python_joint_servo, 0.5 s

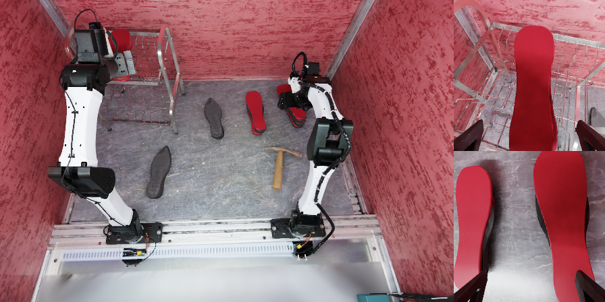R joints -7 122 106 -53 -13 -10, 501 -327 117, 39 16 -91, 13 -98 -12, 94. L joints -3 101 123 -56 -10 -7, 479 315 386, 81 15 -57, 18 -98 0, 95. Camera -148 -24 955, 46 -2 -89, -4 -100 1
right.servo_j([-0.117, 2.122, 1.846, -0.917, -0.222, -0.174])
right.gripper.move(0.094)
left.servo_j([-0.056, 1.771, 2.139, -0.981, -0.178, -0.125])
left.gripper.move(0.095)

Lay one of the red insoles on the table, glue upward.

right.servo_j([0.120, 1.610, 1.244, -0.311, -0.437, 0.712])
right.gripper.move(0.095)
left.servo_j([-0.045, 1.762, 2.006, -0.854, -0.154, -0.104])
